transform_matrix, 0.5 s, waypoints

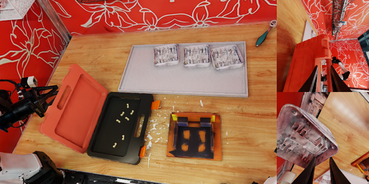R 233 -464 106, 0 1 -100, -52 86 1, 35. L 250 309 195, 70 -71 -13, -1 -19 98, 32. Camera -92 -191 705, 53 32 -79, 19 -95 -26
right matrix: -0.856 -0.517 -0.005 0.233 -0.517 0.856 0.009 -0.464 0.000 0.010 -1.000 0.106; gripper: 0.035
left matrix: 0.717 -0.012 0.697 0.250 0.682 -0.194 -0.705 0.309 0.144 0.981 -0.131 0.195; gripper: 0.032

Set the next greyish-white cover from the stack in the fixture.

right matrix: -0.854 -0.520 -0.002 0.236 -0.520 0.854 0.006 -0.465 -0.002 0.006 -1.000 0.101; gripper: 0.036
left matrix: 0.717 -0.011 0.697 0.250 0.683 -0.193 -0.705 0.310 0.142 0.981 -0.130 0.195
